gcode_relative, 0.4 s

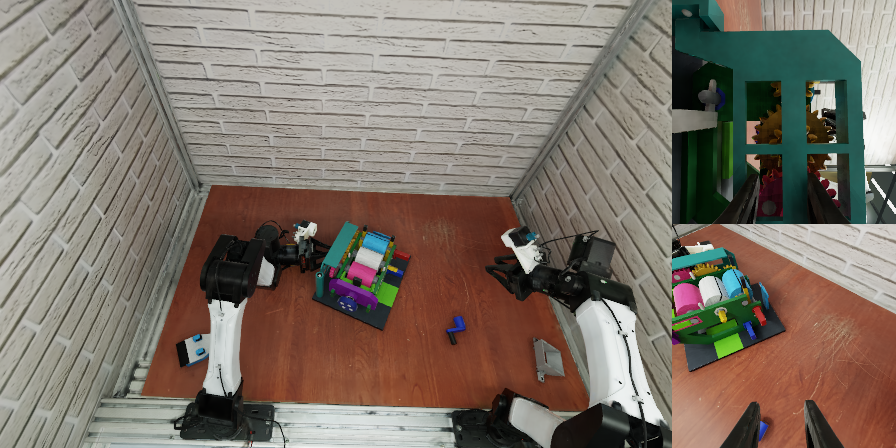R 299 -291 243, 63 51 -58, 64 -77 2, 33. L 404 88 101, 7 -100 0, -1 0 100, 34. Camera -111 93 905, 61 -2 -79, 2 -100 4

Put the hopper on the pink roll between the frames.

T1 G91 G1 X-11.2 Y-19.7 Z-38.0 A-11.6 B5.6 C-0.2 S86.1
T2 G91 G1 X-1.4 Y35.6 Z23.1 A0.0 B-0.4 C0.4 S34.7
